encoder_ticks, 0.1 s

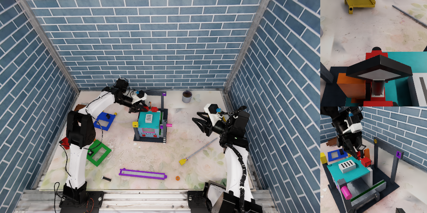R joints -20 59 44 -13 -69 -28, 298 -251 276, 63 75 -18, 77 -64 2, 39. L joints -18 132 117 -52 57 63, 444 11 157, -7 -86 -50, -100 7 0, 25. Camera -120 -86 875, 63 1 -78, 0 -100 -2
1818,2722,2551,1896,1268,1728,39,1839,3553,3381,1457,2700,2767,25

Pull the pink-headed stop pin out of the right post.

1887,2844,2724,1615,1369,1492,40,1839,3553,3381,1457,2700,2767,0
